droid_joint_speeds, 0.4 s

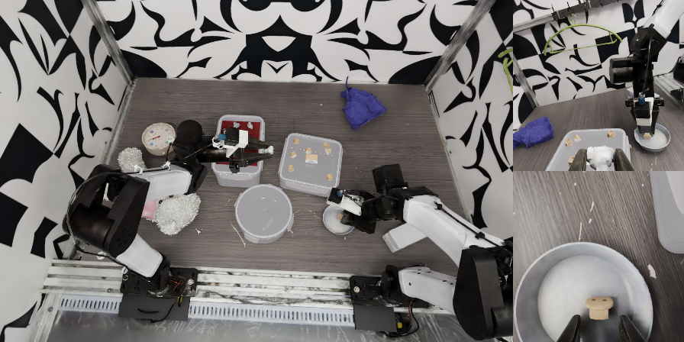R joints 8 72 30 -36 -23 -61, 196 -207 30, 14 42 -90, 95 -30 1, 27. L joints -20 93 39 61 67 10, 285 29 232, 2 -100 4, -97 -3 -25, 20. Camera -99 29 843, 47 3 -88, 5 -100 -1

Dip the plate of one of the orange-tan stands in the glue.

[0.00, 0.04, 0.01, 0.00, 0.00, 0.02, 0.70, 0.00, 0.00, 0.00, 0.00, 0.00, 0.00, 1.00]
